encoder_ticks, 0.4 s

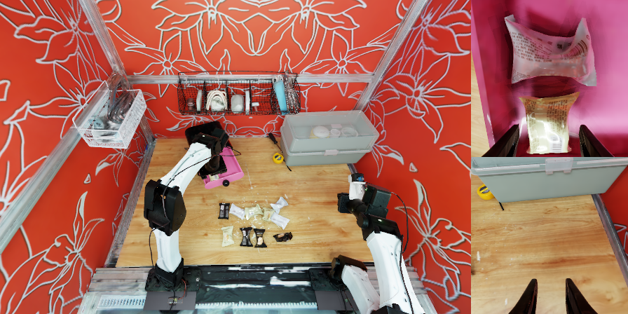R joints -17 45 35 -30 -9 -8, 265 -361 161, 76 -8 -64, -10 -100 0, 31. L joints -23 110 104 -75 -8 -43, 377 171 158, 19 6 -98, 36 -93 1, 58. Camera -122 69 874, 64 0 -77, 0 -100 -1
1851,2561,2442,1707,1941,1954,31,1790,3302,3234,1195,1961,1557,58

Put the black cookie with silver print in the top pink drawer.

1851,2561,2442,1707,1941,1954,30,1785,3211,3246,1201,1957,1556,59
